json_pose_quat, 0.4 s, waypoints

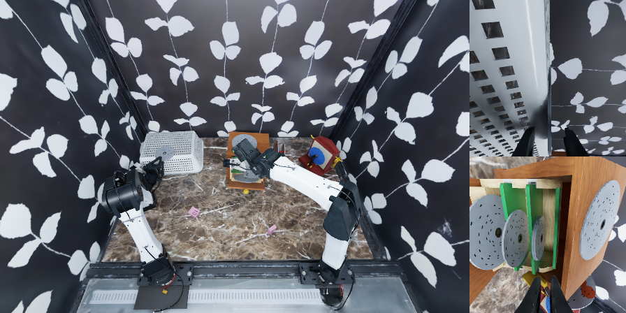R 380 -27 211, 67 -3 -74, 74 -6 68, 12. L 470 413 111, 98 -18 -1, 1 0 100, 30. Camera -122 56 856, 64 -1 -77, -1 -100 1
{"right": {"position": [0.380, -0.027, 0.211], "rotation": [0.258, 0.682, 0.635, 0.254], "gripper": 0.012}, "left": {"position": [0.470, 0.413, 0.111], "rotation": [0.539, 0.545, 0.458, 0.450], "gripper": 0.030}}

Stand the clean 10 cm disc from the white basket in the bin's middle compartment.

{"right": {"rotation": [0.259, 0.682, 0.635, 0.254], "gripper": 0.011}, "left": {"position": [0.474, 0.411, 0.112], "rotation": [0.544, 0.541, 0.454, 0.453], "gripper": 0.029}}
